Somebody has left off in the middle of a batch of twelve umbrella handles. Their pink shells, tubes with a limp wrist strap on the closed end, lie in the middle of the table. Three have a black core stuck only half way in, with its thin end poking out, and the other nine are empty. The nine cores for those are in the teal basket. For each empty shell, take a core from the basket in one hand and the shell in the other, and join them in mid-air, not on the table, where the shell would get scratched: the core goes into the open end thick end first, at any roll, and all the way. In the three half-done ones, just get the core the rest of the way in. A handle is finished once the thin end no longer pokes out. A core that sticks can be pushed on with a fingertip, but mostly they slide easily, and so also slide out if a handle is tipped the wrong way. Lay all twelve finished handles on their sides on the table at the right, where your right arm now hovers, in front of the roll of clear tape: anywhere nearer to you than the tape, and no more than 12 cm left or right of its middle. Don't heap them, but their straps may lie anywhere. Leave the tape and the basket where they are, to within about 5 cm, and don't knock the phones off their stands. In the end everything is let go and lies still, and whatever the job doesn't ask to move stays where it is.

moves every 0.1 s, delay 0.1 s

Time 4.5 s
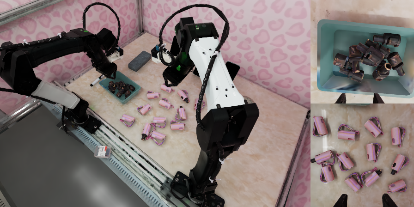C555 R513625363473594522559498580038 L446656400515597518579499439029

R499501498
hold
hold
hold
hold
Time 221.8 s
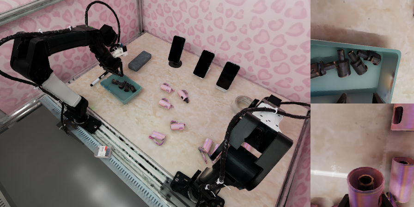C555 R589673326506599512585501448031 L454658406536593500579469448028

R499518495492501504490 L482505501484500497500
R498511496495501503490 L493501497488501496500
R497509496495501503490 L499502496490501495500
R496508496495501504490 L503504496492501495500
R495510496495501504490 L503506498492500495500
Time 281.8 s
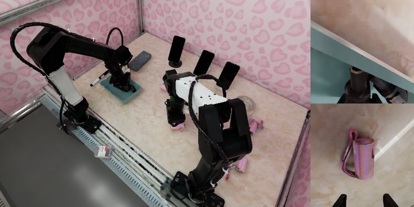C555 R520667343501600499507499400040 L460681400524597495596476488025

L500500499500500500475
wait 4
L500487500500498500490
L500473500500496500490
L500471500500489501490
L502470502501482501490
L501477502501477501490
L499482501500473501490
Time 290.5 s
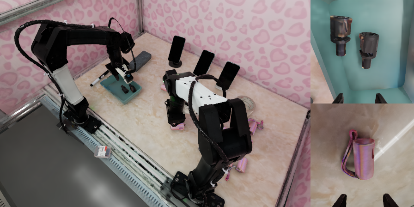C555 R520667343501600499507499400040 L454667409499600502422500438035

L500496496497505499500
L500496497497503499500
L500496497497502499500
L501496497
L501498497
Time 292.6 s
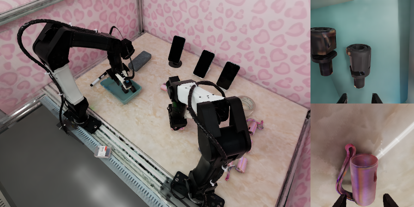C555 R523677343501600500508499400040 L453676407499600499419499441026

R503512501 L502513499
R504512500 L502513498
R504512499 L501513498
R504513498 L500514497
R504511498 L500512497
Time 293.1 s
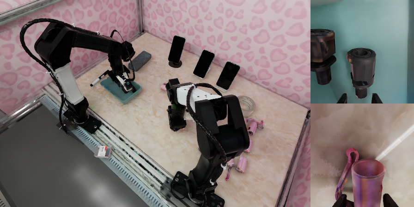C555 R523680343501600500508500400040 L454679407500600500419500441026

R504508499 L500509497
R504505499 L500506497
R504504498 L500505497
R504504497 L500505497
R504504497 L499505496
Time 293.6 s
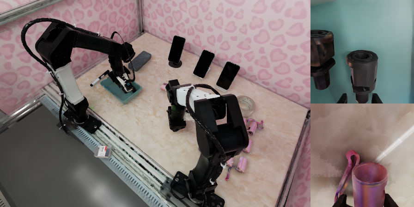C555 R523681344500600501508501400040 L454680407500600500419500441026

R503503497 L499505497
R502502498 L499503498
hold
hold
hold
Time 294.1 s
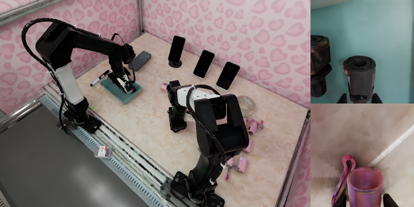C555 R523682343501600500508500400040 L454681406500600500419500441026

R500500500500500500461 L499500501500499501474
R500500500500500500461 L499500500500499501474
R500500500499500500470 L499500500500500501487
R500500500499500500470 L499500500500500501487
R500500500500500500470 L499500500500500501487
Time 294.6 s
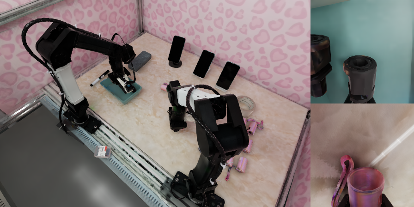C555 R523682343501600500508500400031 L454681406499600500420500441013

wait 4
R500484500 L500489500
R500467500 L500478500
R499460500499493504490 L501463499501500499490
R498458502500486507490 L503453499504500496490
R497464499500480511490 L508449493508500492490
R495469496499477512490 L511449488512499490490
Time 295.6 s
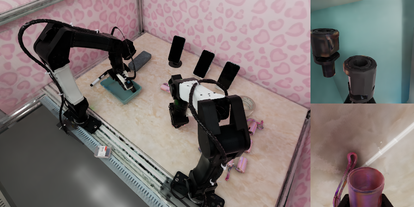C555 R524674344498600498515498401031 L454673407499600502419500441013

R493472497500475513490 L516459482513499488490
R491472499501474514490 L520467482513498487490
R489473501503474515490 L521478481512497485490
R489475500503474516490 L521486481511496484490
R488477500504474516490 L523489484511495482490
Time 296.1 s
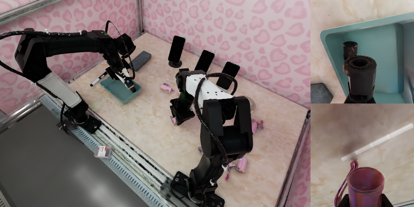C555 R524667344486599493541500409031 L461660398511598516419518444013

R487478501505474516490 L527487487511495479490
R486480502506474516490 L529486489510495477490
R485481502506475517490 L530485490509495476490
R485483503506475517490 L531484490508495475490
R484483503507476517490 L532483490507496474490
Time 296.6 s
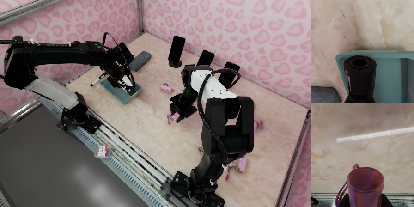C555 R521662344470595490567513427031 L468659388530592526425539446013

R483483504509476518490 L533482490506496473490
R482483504510476518490 L533480490505496472490
R482483505511477518490 L534479489503497471490
R481484506512477519490 L535477489502497471490
R481484506513478519490 L536477488501497471490
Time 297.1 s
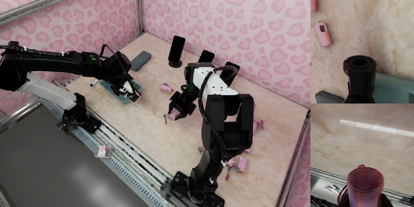C555 R517659345458590488579530447031 L475659382547583529435555447013

R481484506513479519490 L538476487500498470490
R480484507514480519490 L539477486498498470490
R480483507515480520490 L541477486497498469490
R480484507516481519490 L544481487497498471490
R480484507516483518490 L544485489497498474490
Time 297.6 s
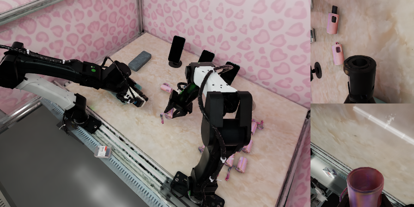C555 R513658346445583486582550472031 L484659374564572526448566446013

R482485507514486516490 L540487493497498477490
R481487507515486517490 L530480498498498480490
R479488508516485518490 L522475501499498482490
R477490508518485519490 L517473502500498484490
R477492506518486518490 L513477501500499487490
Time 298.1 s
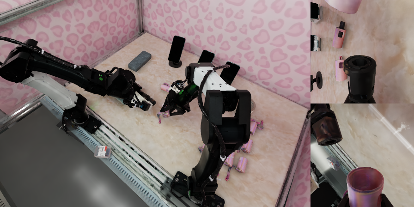C555 R508656348435574487575566497031 L493661371572565525457570443013

R480494504515489516490 L511480501501499489490
R482495503513491514490 L510481501501500490490
R482496503512492513490 L508483501501500491490
R482497502512492513490 L506486501500500492490
R482497501512492513490 L504490501500500495490
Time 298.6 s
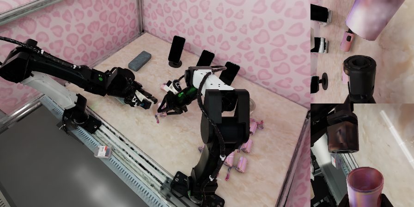C555 R505657348428569489568573512031 L495658371576560526462573443013

R483496501510493512490 L503495501
R485494502508495510490 L501498501
R487492502506497508490
R488492501504498507490
R489492500503498506490
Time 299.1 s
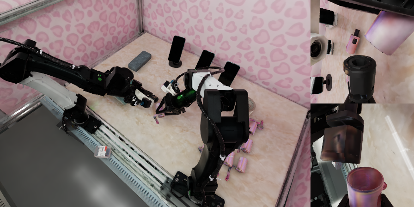C555 R503658349425565491563575522031 L495656371578557526464574443013

R490492499502498506490
R492493499502498505490
R495494500501499504490
R497496500
R499498500
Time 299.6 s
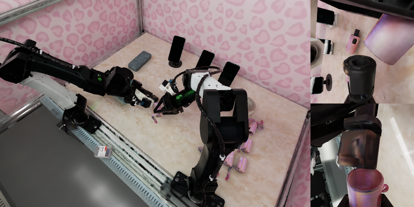C555 R501657349422562490558578524031 L495656371578557526464574443013

hold
hold
hold
hold
hold
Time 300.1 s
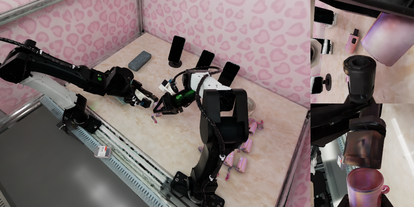C555 R500656349421561490557578524031 L495657371578558526464574443013

hold
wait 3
L501502496497498499490
L501504492494496498490
L502504490495496498490
L502505489497497498490
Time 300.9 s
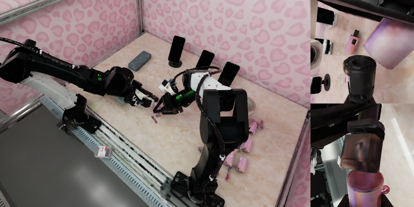C555 R500656349421561490557578524031 L496656370578557525465573441013

L502506491499497499490
L501506493500497499490
L500507492
L499509492
R500500502 L498511491
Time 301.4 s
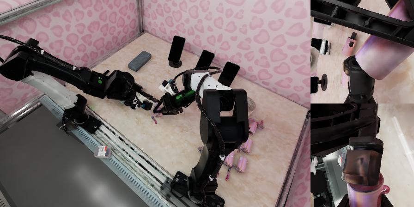C555 R501656348421561489557579523031 L496657367578557526467572439013

R500500503 L497512491
R500500503 L497512492501502500490
R500500503 L498510494504504501490
R500500502 L499507495509508503490
R500500502 L499506495514511505490
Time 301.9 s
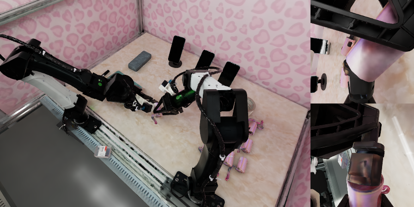C555 R500656348421561489557579523031 L496658366578557527468573440013

L500504496519515507490
L502502496521517509490
R501500502 L504501495523519510490
R501499502 L505499493523519511490
L508497491523520511490
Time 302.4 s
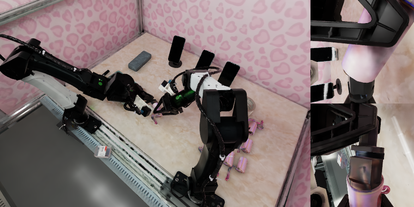C555 R500656348422561489558578524031 L497656367578555529456581462013

L510495488523520511490
L510495487518517508490
R499498500 L510496485512513506490
R499498500 L507498487507509503490
R499498499 L505499490503506501490
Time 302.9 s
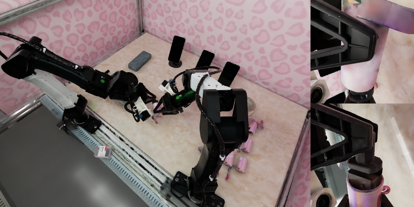C555 R501657348422562490558577524031 L499654365577558528443581488013

R499498499 L503499493502504500490
R499499498 L503500494501503500490
R499499498 L503500494
R500499498 L503500494
L503500495
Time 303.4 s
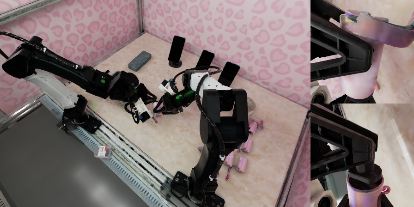C555 R501657349422561490558578525031 L500654364577558527442581491013

L502500496
hold
hold
hold
hold
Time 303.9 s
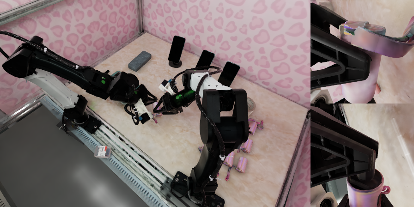C555 R500656349421561490558578525031 L500654363577558526442581492013

L500500501500500500516
L500500501500500500516
L491494506500500500514
L482488511
R511494498507503498490 L470484516501498503500
R523488497513506497490 L460486520501496507500
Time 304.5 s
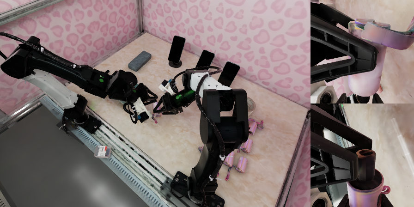C555 R500656348421561490558578525031 L499651363579556525444583493028

R521489496512505497490 L466498515501497510500
R528493498515507494490 L467509520500495515500
R531502498516508491490 L466517526500494520500
R536509495517510488490 L464520533499492522500
R539507499521512487490 L464519532498492522500
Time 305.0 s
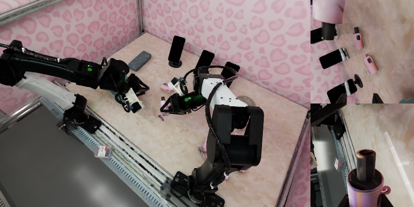C555 R509651346423563508562572530031 L489647372572562530438578489028

R537507503523512486490 L465519528496493522500
R535509505522512486490 L466521526494494522500
R534509506522513485490 L467522524492494522500
R534508508521514485490 L467522523491494522500
R535507508521515484490 L467521521489494521500
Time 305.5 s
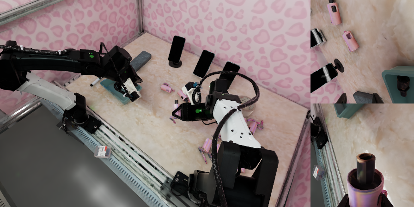C555 R521651343434566536575556536031 L481650386554576535426563477028

R536506510521516484490 L467520520488494520500
R536505510520517484490 L466520520486494518500
R536504510520518484490 L466519519485494517500
R535502511520518485490 L465521518484494516500
R535501511519519485490 L466523517483494515500
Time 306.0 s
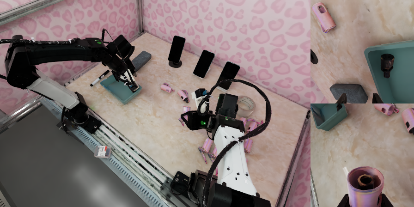C555 R532652342454562564589533532031 L471655400533590530420543459028

R532500511516517487490 L469533511482494514500
R530499512513515489490 L473541505481494512500
R527498511506514493490 L480533495485497509500
R525500509500513496490 L486520490490499506500
R527500506492514498490 L489509488493501503500
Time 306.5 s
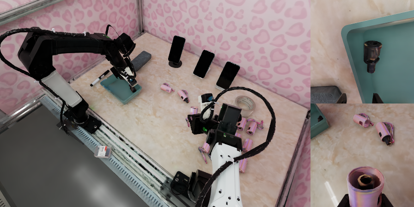C555 R538653342468557575595522524031 L466664407522596518420528447028

R531500505487515499490 L489507489494500503500
R534498504483517500490 L488507489495500504500
R535502501480518500490 L488507490495500504500
R534506497478518500490 L488507490495500504500
R534506495477518500490 L489506491496500504500
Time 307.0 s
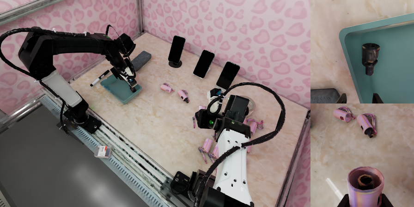C555 R548652343477571566596527504031 L465665405521596516420526446028

R535508493477518499490 L492505493497500503500
R536509492476518499490 L496502496
R535513491475518498490
R535516491475518497490
R534524491475518494490
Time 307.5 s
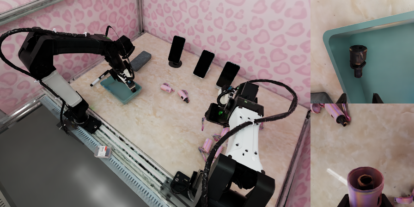C555 R557653342484586549594528482031 L463667404518598513419522446028

R534530490476519492490 L501499501
R528538491477519490490 L501499501
R524542493478519488490
R518530497484515489490
R515529499486512489490
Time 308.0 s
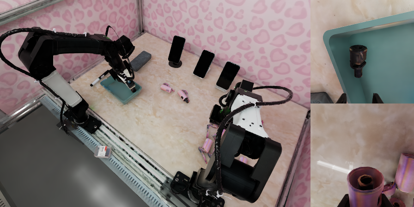C555 R564665339494597523590516459031 L463667404518597513419522446028

R515527499488511490490
R514529500488510490490
R513522500491508491490
R512518501493506493490
R511516501495504495490
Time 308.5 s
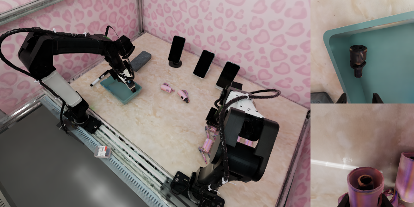C555 R565674339499600510586506450031 L463667404518597513419522446028

R510517501495503496490
R510515501496502496490
R510513501496502496490
R510513501496502496490
R509514501496502496490
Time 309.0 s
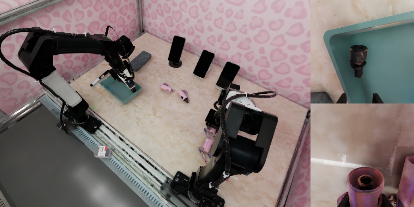C555 R565678338497600505586505449031 L463667404519597513419523446028

R510513502496502496490
R510510502497502495490
R510507502498502495490
R510505502499502495490
R510504502499502495490
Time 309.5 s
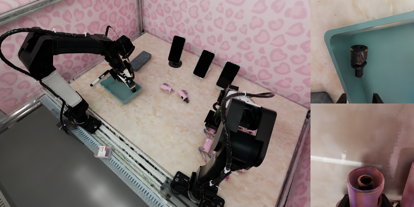C555 R565681338496600502586505449031 L463667404519597513419523446028

R510504501498502495490
R509504501498502495490
R509504501499502495490
R506503500499501496490
R504502500
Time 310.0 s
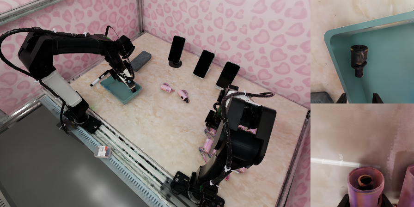C555 R567681339499600502585502448031 L463667404519597513419523446028

R502501499
hold
hold
hold
hold
